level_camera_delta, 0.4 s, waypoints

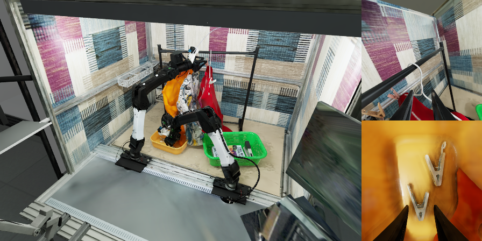R -70 941 1190, -20 94 27, 55 -12 83, 45. L 143 432 1391, 91 -14 40, 42 29 -86, 32. Camera 969, 0 53 85, 100 0 0

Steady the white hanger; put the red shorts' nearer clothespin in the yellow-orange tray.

R505441493501501503501 L515496509500499500501
